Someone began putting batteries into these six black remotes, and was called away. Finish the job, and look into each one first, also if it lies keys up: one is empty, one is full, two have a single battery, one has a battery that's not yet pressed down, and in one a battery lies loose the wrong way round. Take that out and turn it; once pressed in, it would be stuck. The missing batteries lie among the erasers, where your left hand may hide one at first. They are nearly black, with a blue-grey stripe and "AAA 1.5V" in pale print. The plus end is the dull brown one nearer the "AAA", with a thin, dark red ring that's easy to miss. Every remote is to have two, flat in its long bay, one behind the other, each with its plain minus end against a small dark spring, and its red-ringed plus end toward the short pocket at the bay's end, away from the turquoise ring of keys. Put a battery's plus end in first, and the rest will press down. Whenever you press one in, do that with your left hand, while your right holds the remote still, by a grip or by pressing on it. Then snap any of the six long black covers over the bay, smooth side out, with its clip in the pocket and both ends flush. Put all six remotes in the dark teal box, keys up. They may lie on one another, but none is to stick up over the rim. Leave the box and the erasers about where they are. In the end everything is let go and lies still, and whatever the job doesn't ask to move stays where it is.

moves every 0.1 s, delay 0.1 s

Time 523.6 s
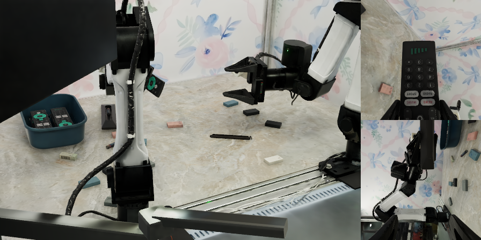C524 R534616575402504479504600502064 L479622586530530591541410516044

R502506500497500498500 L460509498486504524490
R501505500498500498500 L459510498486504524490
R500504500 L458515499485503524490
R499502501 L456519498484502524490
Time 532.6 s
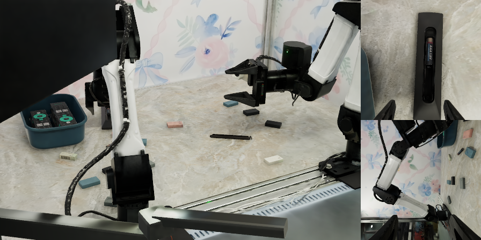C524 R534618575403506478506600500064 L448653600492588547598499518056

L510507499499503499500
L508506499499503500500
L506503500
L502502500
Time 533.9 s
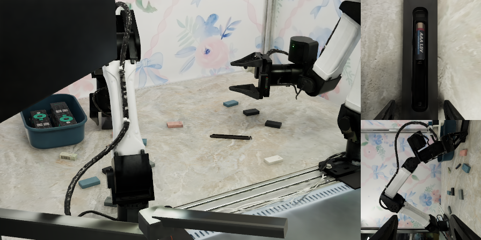C524 R539614586401505491505600501064 L451661599495589545599499514056

R501500502 L500497503
L500499502
hold
R501497500
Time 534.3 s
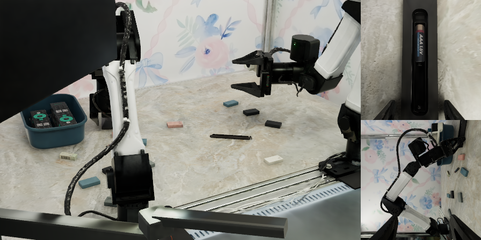C524 R540615587400506493506600499064 L451661600495589546599499514056

R501497500
hold
hold
L500499500500500500474
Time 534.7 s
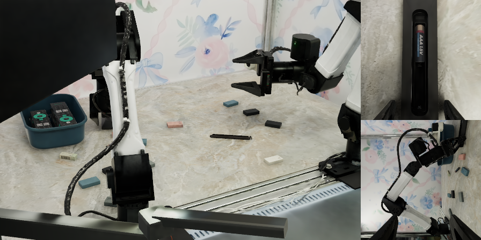C524 R540614587400506493506600499064 L451661600495589546599499514056

L500499500500500500474
L500499500500500500485
L500499500500500500487
L500499500500500500487
L500499500500500500487
L500484502503500501490
L501469503506500501490
L501467504507500502490
L505453501509497502490
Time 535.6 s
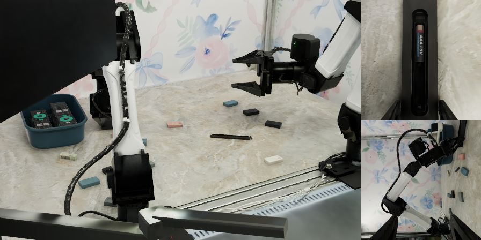C524 R540614587400506493506600498064 L451661600495589546599499514044

L509441500510494501490
L510432498512492501490
L514433494511489501490
L516440487509486500490
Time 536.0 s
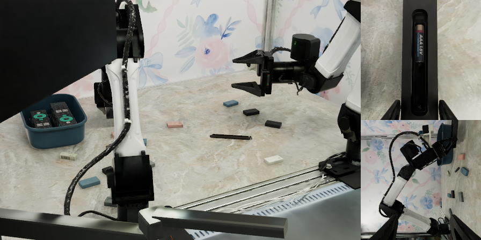C524 R540614587400506493506600498064 L456650600494586551599497516044

L518448483506484499490
L522456479505483498490
L523460476505483498490
L524463473504482498490
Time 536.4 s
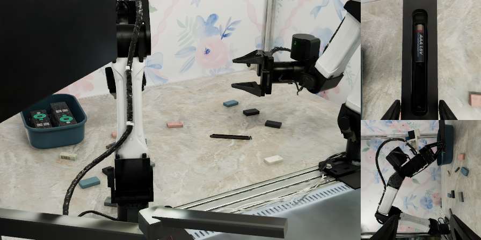C524 R540614587400506493506600498064 L465638596490583554597495525044

L525466473504482498490
L525469473505481497490
L525474472505481497490
L525478471504480497490
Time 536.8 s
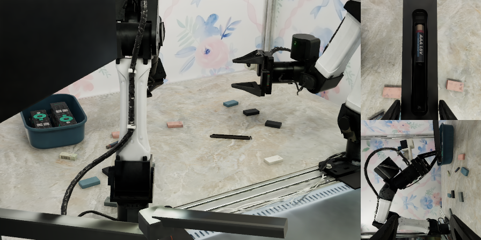C524 R540614587400506493506600498064 L478632589487583554593492536044

L525480472504480497490
L524481472504480497490
L524484471504479497490
L523486471503479497490
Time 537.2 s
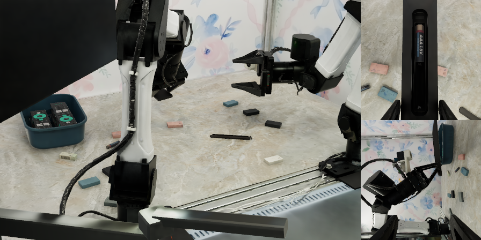C524 R540614587400506493506600498064 L491630581484584552588488546044

L523488471503479497490
L522491472503479497490
L522492475503479497490
L522493477503479497490
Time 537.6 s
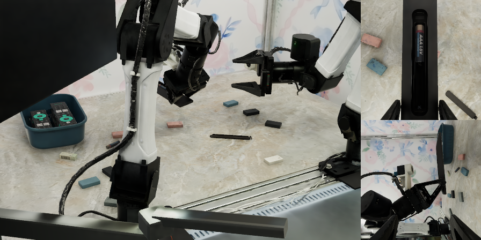C524 R540614587400506493506600498064 L505631573482586548580485557044

L522499480502479498490
L521506482501479499490
L520512482500479500490
L516517484500480501490
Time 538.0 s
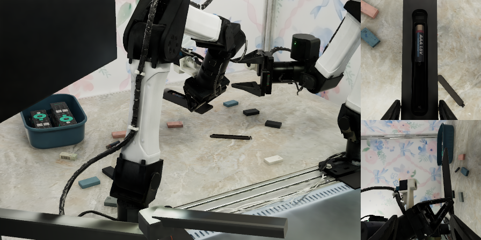C524 R540614587400506493506600499064 L517634567480588544571482568044

L514520486500480502490
L512522488499480503490
L506526491498481505490
L500525492498483507490
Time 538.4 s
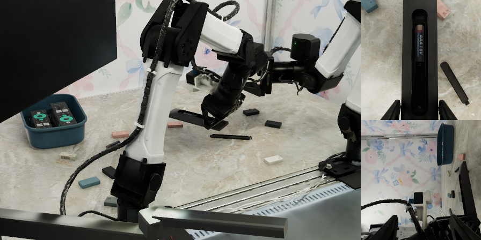C524 R540614587400506493506600499064 L527644563476590537560484578044

L495522492498485508490
L492515493498487508490
L491509495499491508490
L489506495499494508490
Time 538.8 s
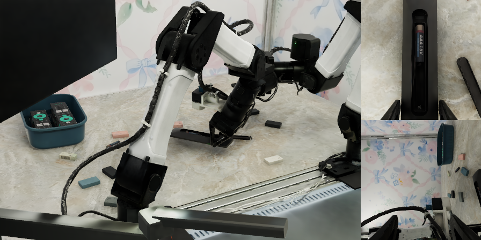C524 R540614587400506493506600499064 L530655561470591529550489586044

L487504495498496509490
L487503495498497509490
L488502496498497509490
L489499495499498507490
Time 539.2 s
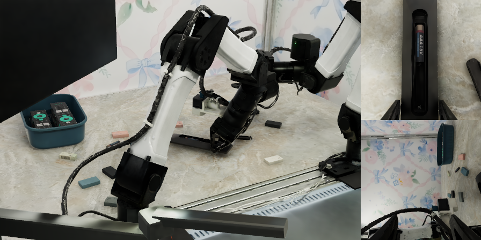C524 R540614587400506493506600499064 L530659561467591526548492588044

L489501494498498507490
L488503493497498507490
L488506493496498507490
L488505492496498507490
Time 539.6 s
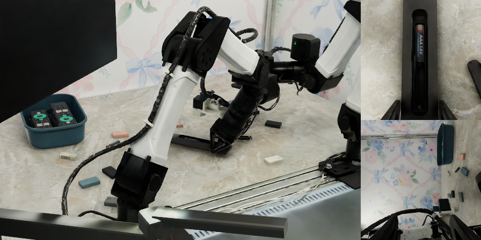C524 R540614587400506493506600499064 L529659561465590527548493588044

L490503492496498506490
L491502492496498504490
L492501492496498504490
L492501492496498504490
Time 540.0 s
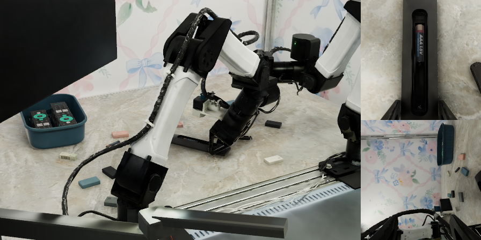C524 R540614587400506493506600499064 L529660561463589527548494588044

L492501492496498504490
L492501492497498503490
L493500493497499502490
L495499496
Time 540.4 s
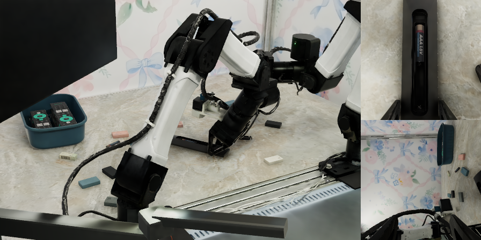C524 R540614587400506493506600499064 L528661560461589524547497588044

L496499497
L497499499
L498499500
hold
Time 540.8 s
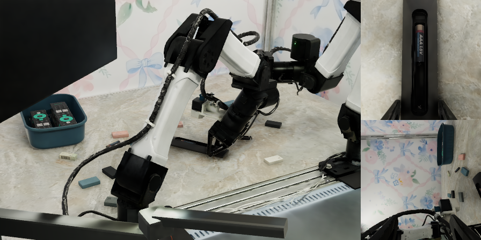C524 R540614587400506493506600499064 L527661559460589522546498589044

hold
R513499502502500500500 L499499501501500501517
R526497504503499499500 L500499501501500500517
R530498502505499497500 L499484501501499499513
R526504494505496493500 L498469501501497498500
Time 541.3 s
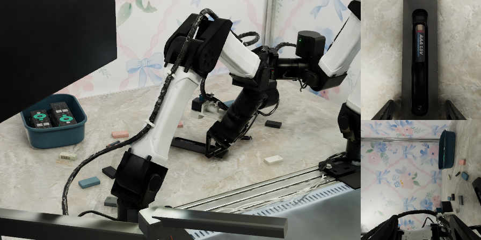C524 R545611591400504498504600504064 L527661558460589522547499589059

R515512489501494492500 L500467502501497498500
R511516490499495492500 L500455504503493494500
R509516493499496492500 L497448504504490491500
R510512495500497493500 L494444503504487489500
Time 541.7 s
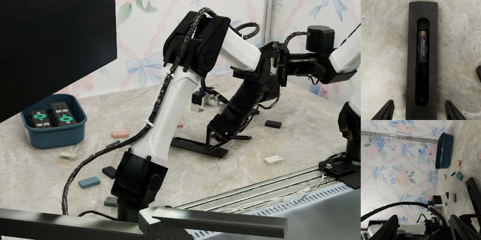C524 R551610589400509497508599511064 L527655558460589520544500590059

R511507496502497494500 L490441503503485488500
R511507495502497494500 L488443501503485488500
R510509494501496494500 L487447499502485489500
R510509493501496494500 L482449498501485489492
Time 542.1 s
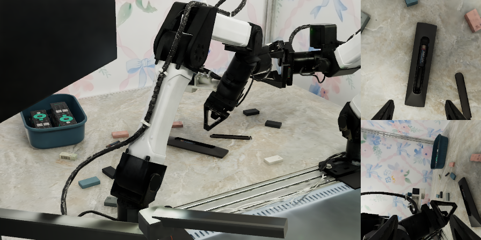C524 R554609590401513498513598517064 L524640560467593518531493595059

R510509492500496495500 L478450499501485489492
R510508492500496495500 L476453499502486489495
R510507490501496495500 L472456503504486488492
R510505490501496495500 L471459507506486486492
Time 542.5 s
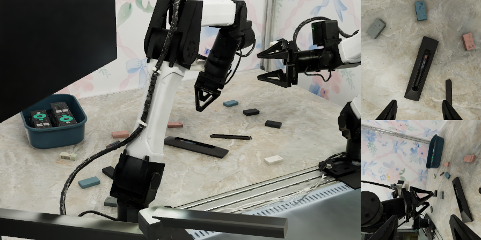C524 R557610590402518499517596522064 L518628562473595513515490598050

R509505489500496496500 L475465510506488487500
R510506488500496496500 L471470509506488488492
R510506487500496496500 L469475507505489488492
R510505487500497497500 L466478505504489489500
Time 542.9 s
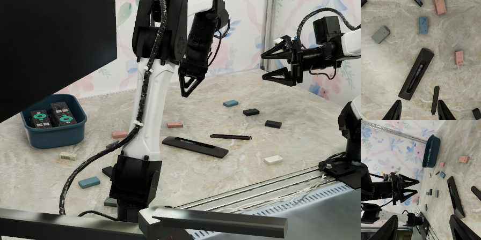C524 R560609589402522499521594528064 L507620565481597513499487599039

R510503484501496497500 L462481502503489489493
R510503481502496496500 L462486500502490489493
R510502481502496496500 L464489498501491490500
R507503474504496495500 L464495500502491489493
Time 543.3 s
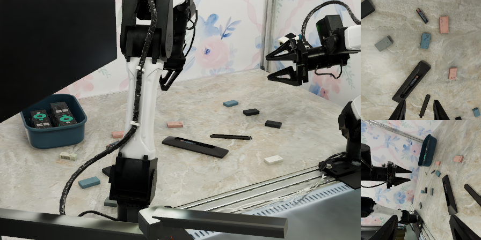C524 R563609587404526501525590535064 L493618567488599510482488598030

R505505468506497493500 L465500503503490489493
R503505465508497491500 L466503506504490489500
R497511466508497490500 L469508511507490489500
R492518468507498488500 L472513514508490489500
